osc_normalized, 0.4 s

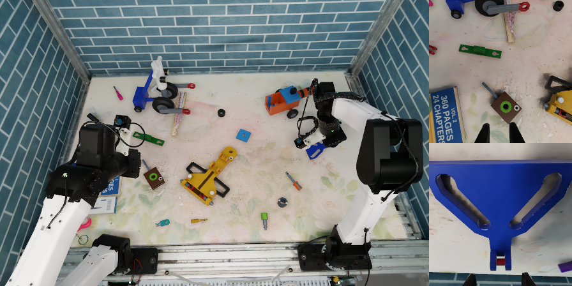R 368 -372 48, 7 -40 -91, 98 21 -2, 40. L 246 255 194, 63 -13 -77, -19 -98 2, 19. Camera -100 31 833, 51 0 -86, -2 -100 -1

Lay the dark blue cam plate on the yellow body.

[0.004, -0.020, -0.072, 0.000, 0.000, 0.000, 0.12, 0.000, 0.000, 0.000, 0.000, 0.000, 0.000, 0.59]
